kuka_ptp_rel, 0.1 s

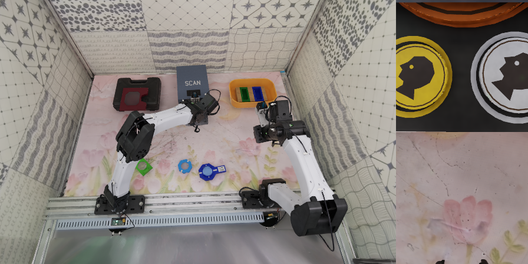R joints 4 55 53 -60 -4 -8, 229 -281 177, 46 10 -88, 20 -98 -1, 24. L joints -49 124 98 -43 -25 -47, 377 -23 75, 52 3 -85, 5 -100 0, 14. Camera -187 -10 941, 49 -2 -87, -4 -100 0

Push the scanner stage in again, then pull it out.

L: PTP_REL {A1 0.94, A2 1.50, A3 2.45, A4 -0.56, A5 0.36, A6 0.96}
L: GRIP(0.0)
